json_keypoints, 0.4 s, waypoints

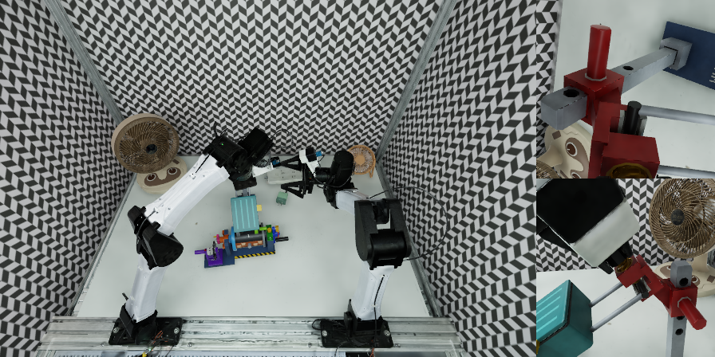R 409 -104 255, 4 100 0, 100 -4 0, 92. L 399 32 268, 55 10 -83, -79 -28 -55, 21. Camera -114 -60 871, 64 1 -77, 1 -100 -1
{"right": {"points": [403.9, -223.4, 255.3, 352.8, -101.3, 255.6, 464.5, -105.7, 255.1]}, "left": {"points": [333.0, 21.0, 367.3, 383.1, 26.8, 256.5, 415.3, 38.1, 279.3]}}

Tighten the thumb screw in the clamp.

{"right": {"points": [404.1, -223.4, 255.6, 352.3, -101.4, 255.9, 464.8, -105.6, 255.0]}, "left": {"points": [332.0, 20.8, 369.3, 384.6, 34.8, 260.9, 413.8, 28.5, 280.0]}}
